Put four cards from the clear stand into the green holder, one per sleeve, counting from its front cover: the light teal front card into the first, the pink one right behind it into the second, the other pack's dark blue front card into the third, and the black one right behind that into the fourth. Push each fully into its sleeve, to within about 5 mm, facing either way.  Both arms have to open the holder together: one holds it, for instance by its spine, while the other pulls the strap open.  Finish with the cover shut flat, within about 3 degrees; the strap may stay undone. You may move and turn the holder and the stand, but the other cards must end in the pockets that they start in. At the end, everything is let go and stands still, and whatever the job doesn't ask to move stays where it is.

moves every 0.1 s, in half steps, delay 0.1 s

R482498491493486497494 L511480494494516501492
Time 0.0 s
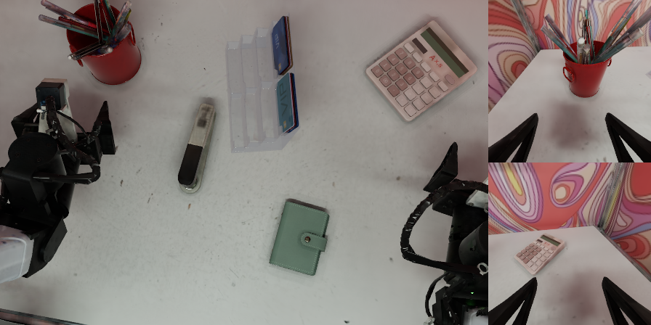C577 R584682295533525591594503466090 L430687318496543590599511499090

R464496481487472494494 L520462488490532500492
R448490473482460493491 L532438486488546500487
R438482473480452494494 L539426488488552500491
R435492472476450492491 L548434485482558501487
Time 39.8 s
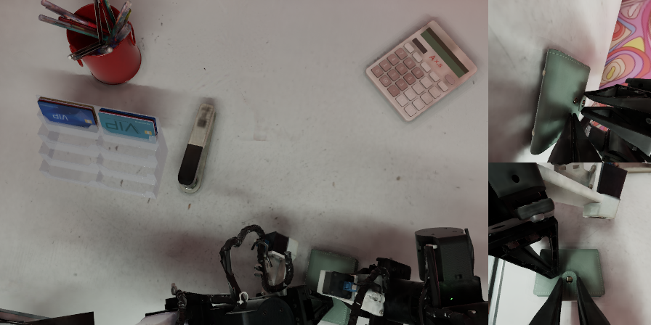C577 R533698246439578514524502597020 L529699242582556514555417510000

R498496500 L485522499498500511500
R496496501 L485522499498500511500
R496498501 L485522497500500510500
R496498501 L485522497498500511500
R506498499500502508490 L485520497498500511500
R514498497503502514490 L485518499498500511500
R521498494504502520490 L485518497498500511500
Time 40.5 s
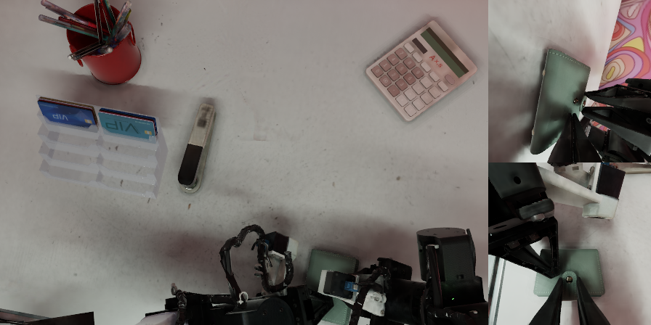C577 R533697247438577514525503597020 L529699243582556515555417510000

R520504490506500521490 L483520495498502511500
R520510486507496517490 L480522494496502513500
R519518482507496513490 L478526492496502513500
R519522482505494513490 L478526490496502513500
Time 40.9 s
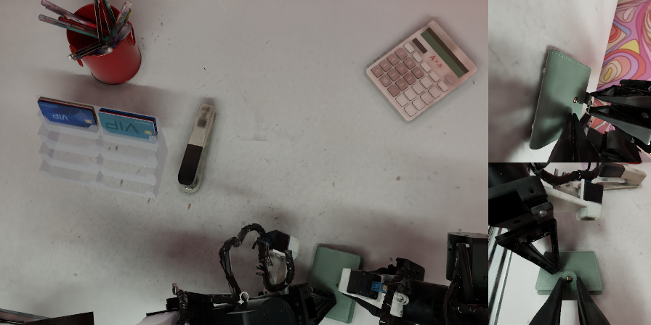C577 R536694247428567518527503596020 L530698244582554517553416510000

R521526482504496511490 L476528490497504515500
R521530480504496509490 L476528492497504515500
R516528479503494504490 L478526492496504513500
R510528480500494498490 L480524490496504513500
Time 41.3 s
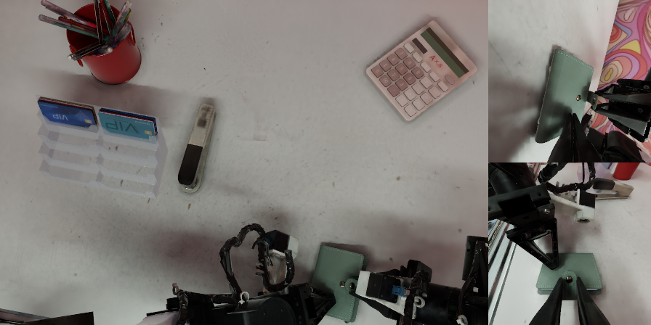C577 R538694247421558521527502596020 L530699243582555517554417510000

R506528478497496494490 L482520489498504511500
R506528478497496493490 L482520491498504511500
R506528478496496491490 L480520494498502511500
R506528478496496491490 L480520494498502511500
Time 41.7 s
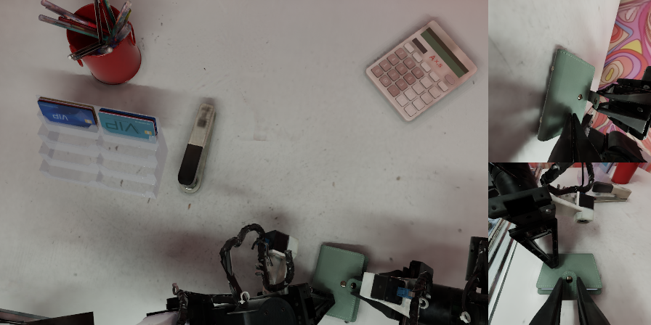C577 R538694247420557521527502596020 L530699243581556516555417510000

R506528480495496493490 L482520493498502511500
R505526483495496493490 L482520493498502511500
R503520485495498493490 L483516495498502509500
R503514485495498493490 L485514495497502507500
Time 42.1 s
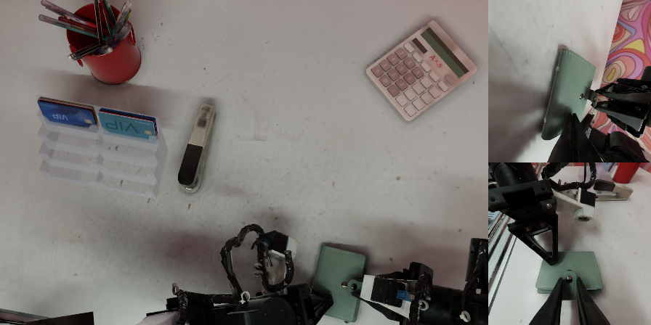C577 R539696247421557521526501597020 L529700243581557516556418510000

R502510487493500495490 L485512497499502506500
R500506490495500497490 L487510496
R500504492 L489510498
R501502494 L489510498
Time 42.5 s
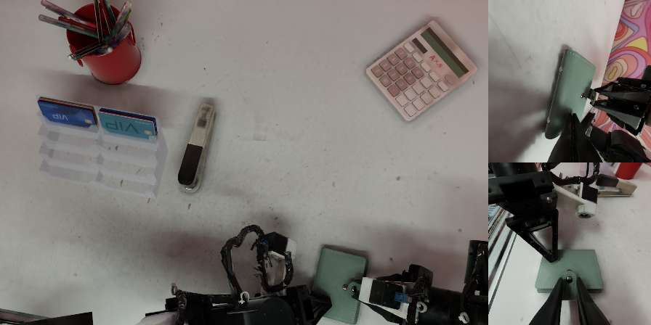C577 R539697246422559520526501597020 L529700242581558514557418510000

R501500496 L490508500
R499500496 L490508500
L492508502
L492508502
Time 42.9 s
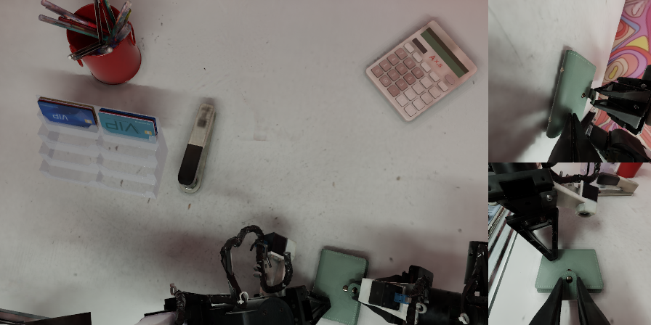C577 R539697246422559520526501597020 L528700242580558514557418510000

L494508501
L494508501
R500500498498500500508 L494508501
L494508503
L494508503
L494508503
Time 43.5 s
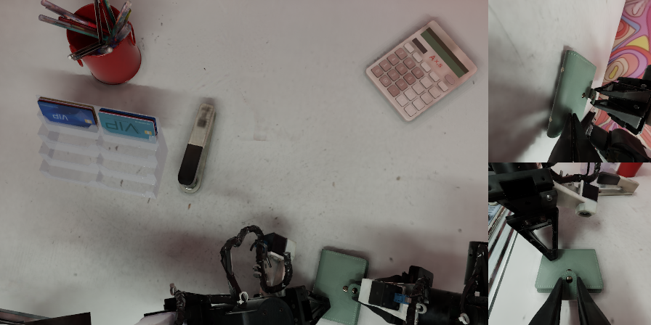C577 R539697245422559520526501597021 L528700242580558513557419510000

L494508501
R500500500498500500515 L494508503
R500500500498500500515 L494508503
R499498504502500502510 L497502505
R501498514508500500500 L498504502
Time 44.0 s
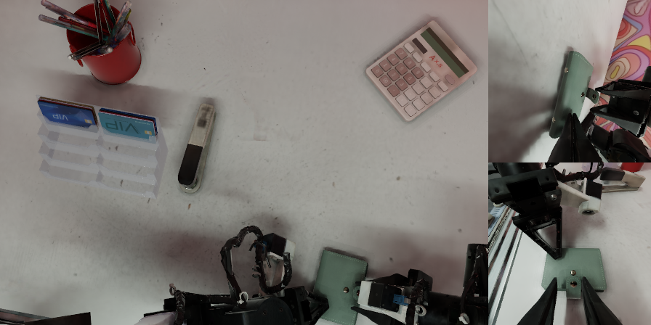C577 R539698243422560517526506597035 L528701242580559513558419510000

R501498516508500500500 L498504502
R501498514508500500500 L498504502
R504484511506502499500 L486484503
R507472507504504497500 L478466500
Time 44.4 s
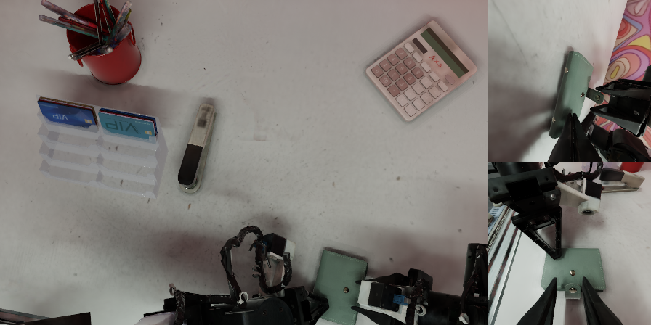C577 R539698244422560518526504597035 L528701242580559513558419510000

R507466505502510491500 L456448496
R505466503497514486500 L450430493
R505474503493516487500 L465416497504498487500
R502486498487520486494 L482390501505498475500
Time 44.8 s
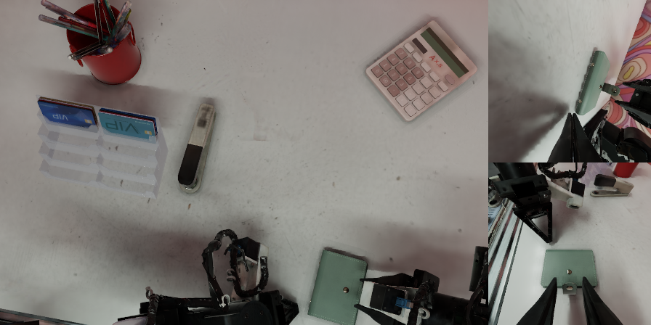C577 R540692244426563523530500596035 L513702239570570511569429512000

R502492498487522484494 L488380502508498470500
R502492500488524480500 L478380500508496470500
R504498497487522484500 L491392504508496470500
R504502497484526483500 L488398511513496475500
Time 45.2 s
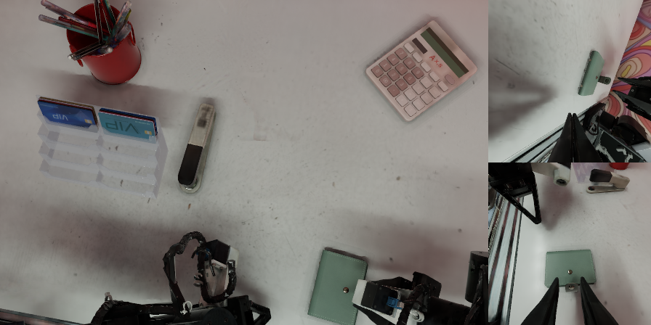C577 R539690244432568526536500593030 L504694238571570512569428512000

R505502495484530479500 L481402516516496479500
R504498497488530480500 L479402518519496480500
R509498502491526485500 L476404535528496486500
R513504506492520491500 L473414552536494495500
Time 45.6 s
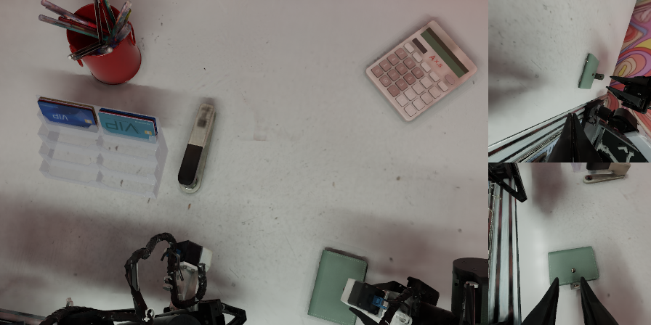C577 R538689243440575528544501590030 L495687238570570515570429509000

R511506506495514495500 L491426547531494492500
R507502507497508496500 L493420558538492495500
R505500507499506496500 L493410569544492496500
R503498507 L508404562538494487500
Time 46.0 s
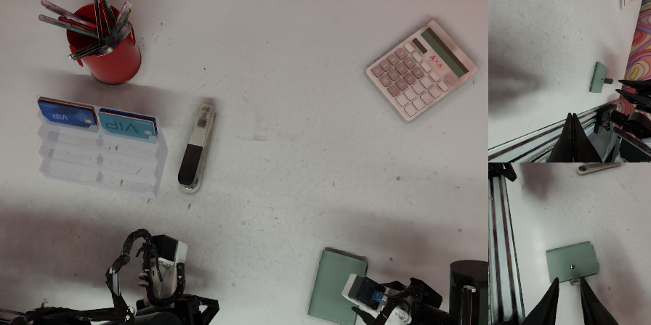C577 R539690243444578529549503587030 L485687242560577524579438501000

R501496506 L505400568542494488500
R499494506 L498404574546494493500
R499494506 L486400584552492496500
R499494506 L481394591558492497500
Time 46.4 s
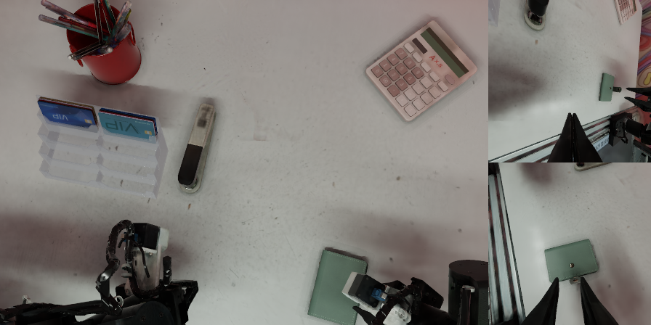C577 R539690243445579529551504586030 L478685249551578536585448493000

R499494506 L479396592561492500500
R499494506 L477398594562492502500
R499494506 L475398594562492504500
R499494504 L474394597564492504500
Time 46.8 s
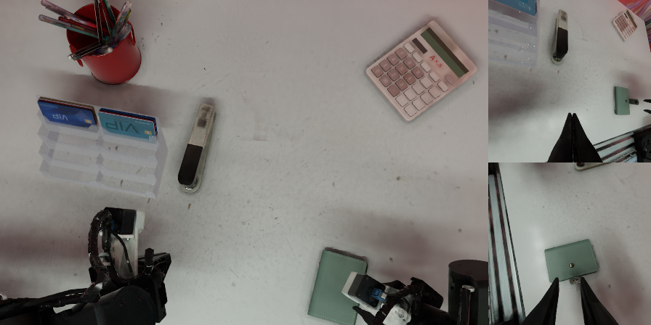C577 R539690243445579529551504586030 L468681259539576553592464484000

R499496504 L492402575552494494500
R498498502 L488408574552494496500
L480412577555494500500
L468410590562492502500
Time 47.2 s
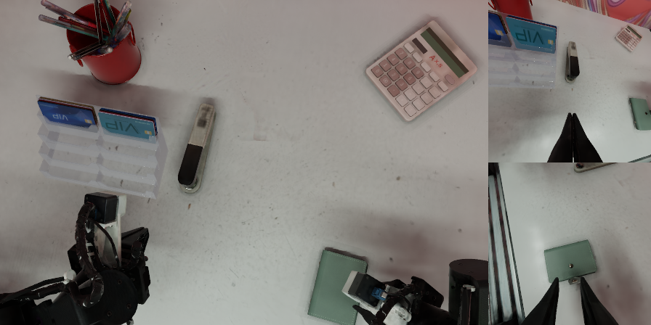C577 R539690243445578530551503586030 L459678268528569567596481479000

L468402596566492504500
L476400598567494501500
L482400599567496499500
L501400579557498489500
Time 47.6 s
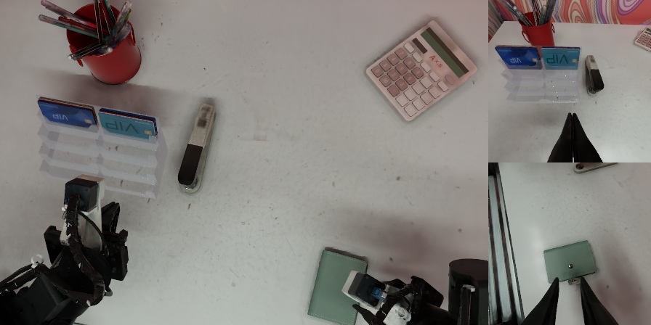C577 R539690243445578530551503586030 L450678276517561577598498479000

L513402577554500483500
L523402577551502480500
L521410577549500478500
L528414570544502475500
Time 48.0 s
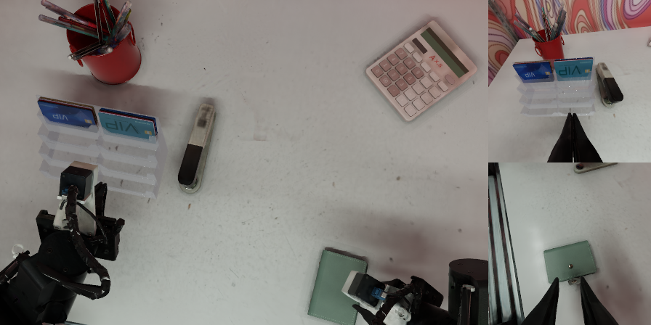C577 R539690243445578530551503586030 L445679283512554583598509480000

L537410564543504471500
L538406560541504468500
L538404558541502468500
L535404556541502468500
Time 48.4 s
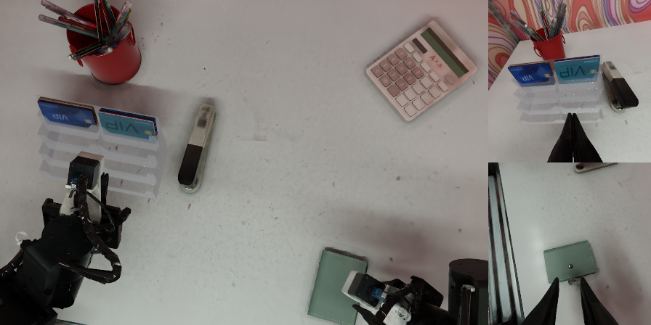C577 R539690243445578530551503586030 L445682288511554584597512480000

L535408554541500470500
L531410553539500470500
L530406551539500468500
L530402547539500468500
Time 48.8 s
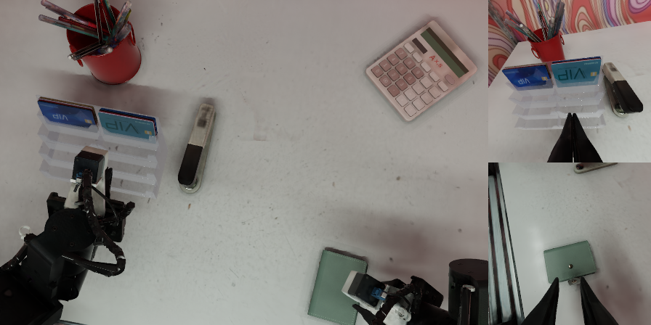C577 R539690243445578530551503586030 L446684290511553584597513479000

L531400543539500468500
L530402539537500470500
L528404537537500470500
L528404537535500471500
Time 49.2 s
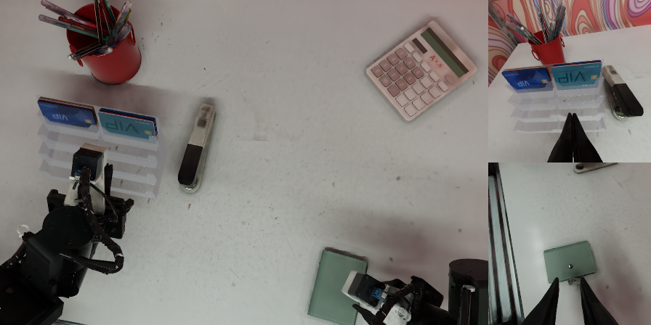C577 R539690243445578530551503586030 L446683291512552585597511479000

L525408536534500473500
L523416532532500475500
L520422529528500478500
L519432525525500481500
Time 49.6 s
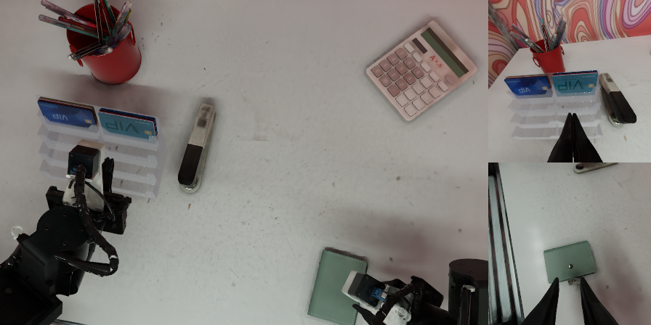C577 R539690243445578530551503586030 L448679293515546587598508480000

L514446520520500486500
L509464513514500489500
L505480507509500494500
L503490504
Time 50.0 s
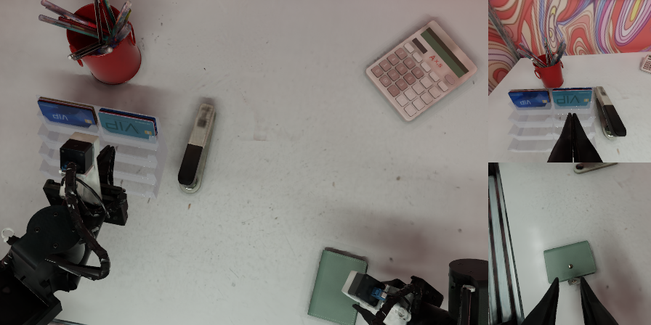C577 R539690243445578530551503586030 L450673295517538591598503480000

hold
hold
L500506498
L500506498
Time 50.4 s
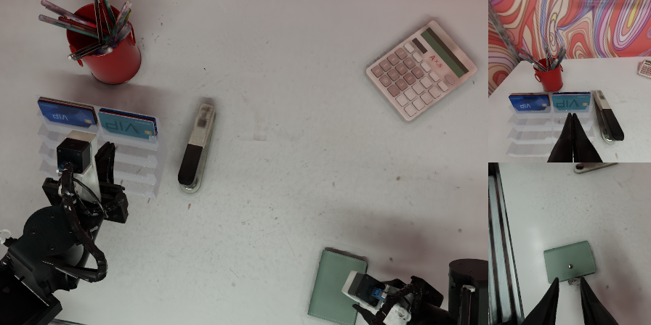C577 R539690243445578530551503586030 L450671296518535592598502480000

L500506498
L500506498
L498506498
L498506498
L498506498
L500506498
L498506498
L498506498
R494510503493502487493 L498506498
R489522508484506472493 L498506498
R489532514479510463493 L498506498
R499534527480518461500 L498506498
R509528527488520468500 L498506498
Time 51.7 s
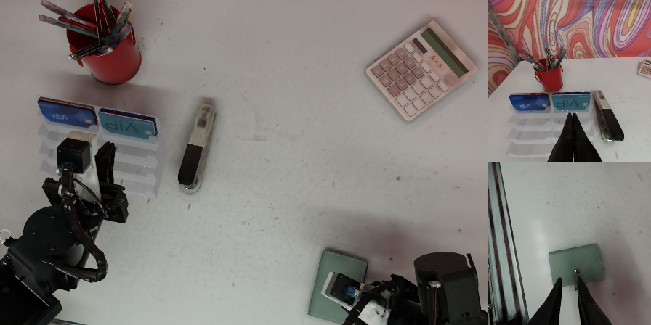C577 R534694242455587519547505588021 L450671296518535592598502480000

R513522524496520478500 L498506498
R512518522502516487500 L498506498
R510522518502512489500 L498504498
R509526513500510492500 L498504498
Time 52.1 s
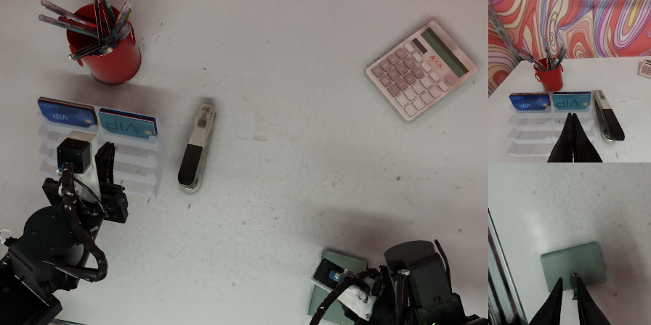C577 R534696245461590520551503586021 L450671296518536592598502480000

R508524509498508492500
R511528504499506494500
R510530500499506494500
R511530496499504494500
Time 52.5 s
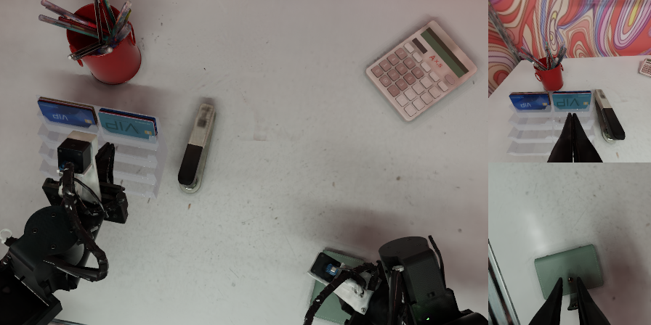C577 R534698246462590521552502585021 L450671296517536592598503480000

R511526496497504494500
R511522494495504493500
R513520493495504493500
R513520491495504493500
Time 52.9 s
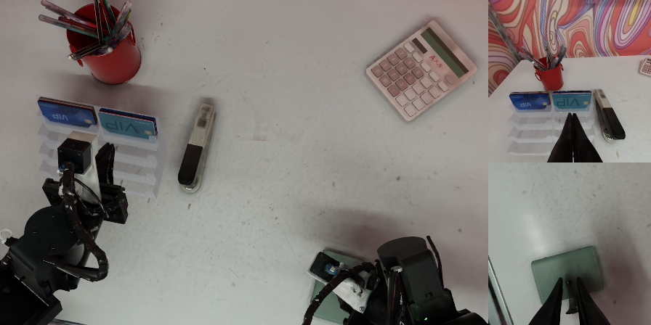C577 R534699247462590522552501585021 L450672296517536592598503480000

R513518491495504493500
R513518491495504493500
R511514492495504495500
R509510492495504497500
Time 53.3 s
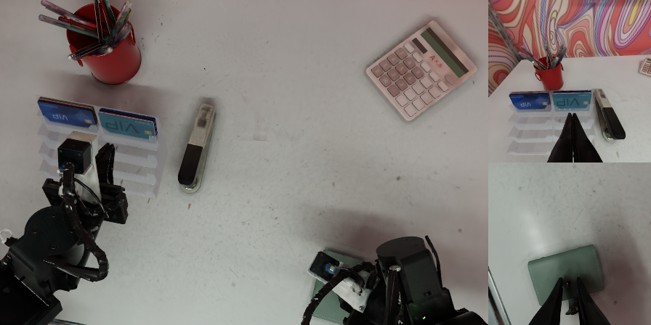C577 R534700247464590522553501585021 L450672296517536592598503480000

R506508491
R506506491
R506506491
R506506491
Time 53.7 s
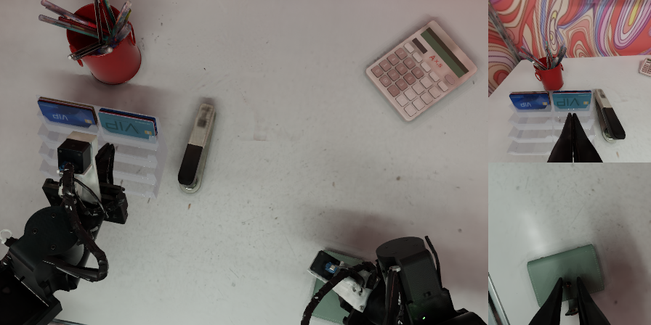C577 R534700247464591522554501584021 L450672296517536592598503480000

R504506491
R504506491
R504506491
R504504491
R502504491
R502504491
R500504492
R501502494
R501502496
R501502496
R499502496
R499502496498498500489
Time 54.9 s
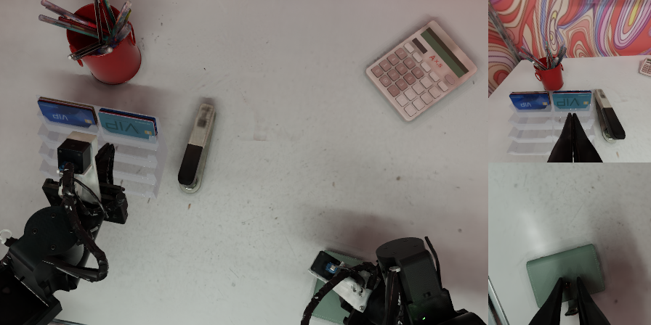C577 R535700247465591522554500584021 L450672296517536592598503480000

R501500496500500500489
R501500496498500500484
R499500496498498500489
hold
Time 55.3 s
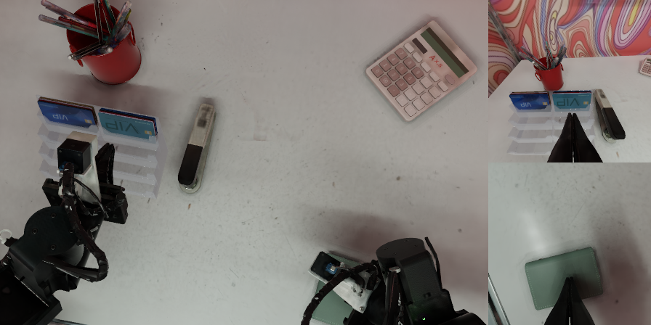C577 R535700247464591522554501584001 L450672296517536592598503480000

hold
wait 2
R500496498500498498514
R500492498500498498510
R502490498500500500514
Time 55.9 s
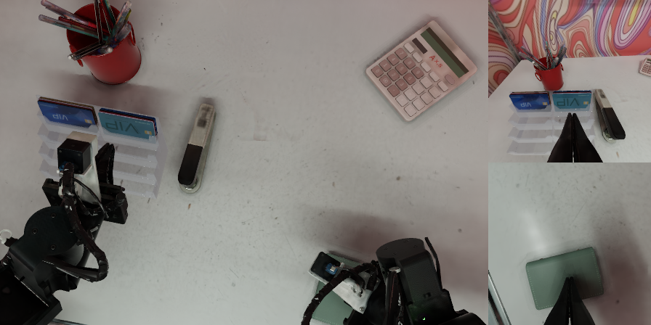C577 R535701246464591521554502584011 L450672296517536592598503480000

R505486503504502499506
R506488499506506501505
R506488497509508504500
R502490502509506506500
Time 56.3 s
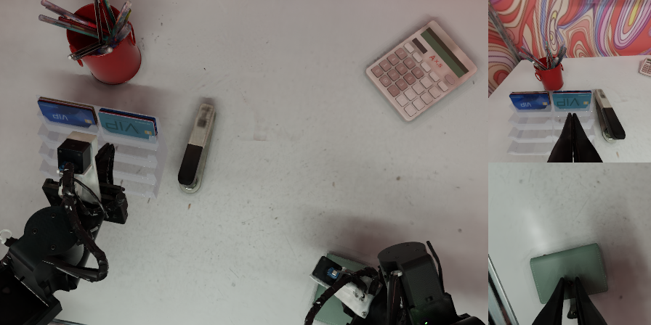C577 R536700244465591522555502583017 L450672296517536592598503480000

R502494502507506507500
R500498502505506507500
R498502502505506507500
R496506503503504506500
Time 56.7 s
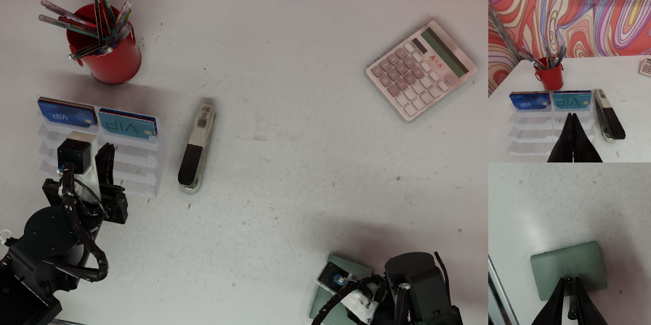C577 R536700243464590525557500582017 L450672296517536592598503480000

R496506503
R496504501
R496502501
R496502501
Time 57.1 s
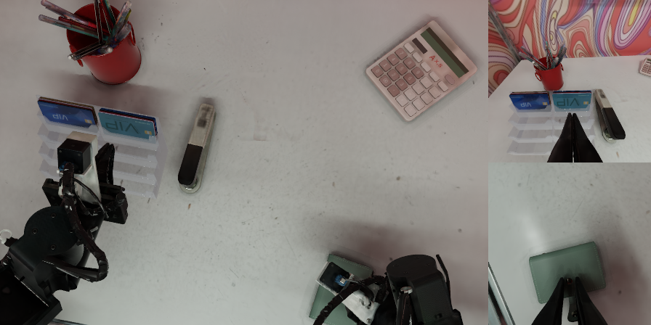C577 R536700244463589527558499582017 L450672296517536592598503480000

hold
hold
hold
hold
R498498498
R498494498
R496494499
R496496499
R496500499
R498502498
R498502500
R496502499
R496502499
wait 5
R498504500
R498506500
R498508498
R498508498
R498508498
R497506496
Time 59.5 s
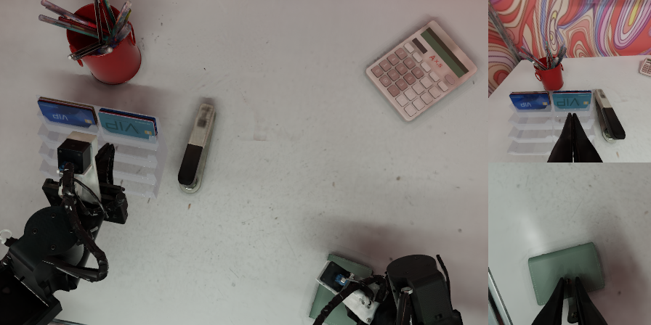C577 R536700244463589528558499581017 L450672296517536592598503480000

R497506496
R499506496
R499506496
R497506496
R497504496
R497504496
R497504496
R497504496
R499500494488500492500
R501496494480500481500
R503492493474502472500
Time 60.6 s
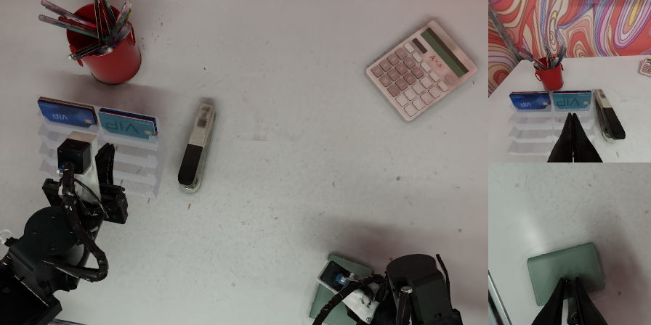C577 R536700244465590526558499581017 L450672296517536592598503480000

R501488496476502470500
R502490500486502478500
R500490508495502487500
R498494513
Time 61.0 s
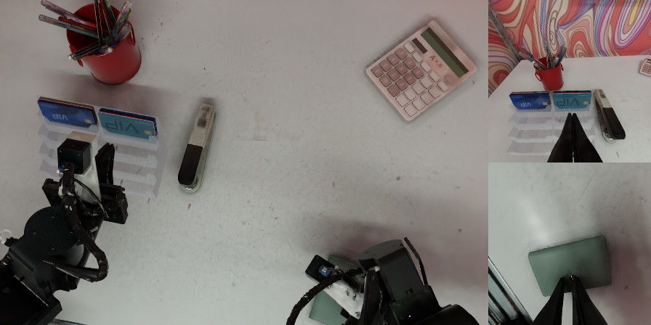C577 R537701242478597512558503581017 L450672296517536592598503480000

R495496515
R495496515
R495496515
R495494515
